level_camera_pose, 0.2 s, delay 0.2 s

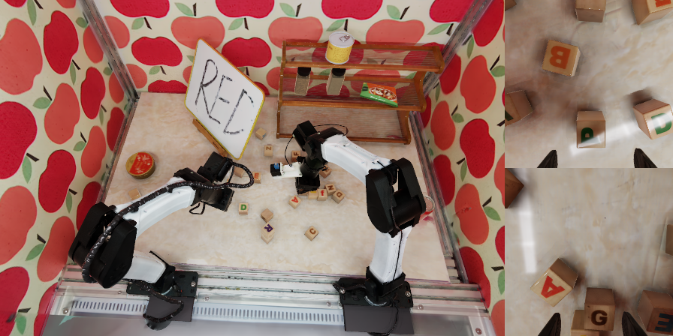R 144 890 457, -18 98 -4, 1 4 100, 48. L -112 880 407, 14 94 30, 92 -2 -39, 55. Camera 955, -1 86 51, 100 1 0
R536722364482598496501504600048 L472720352514594530592498461055

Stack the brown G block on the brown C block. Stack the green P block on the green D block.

R539723366484599500503501600048 L472724352513594531593500462055
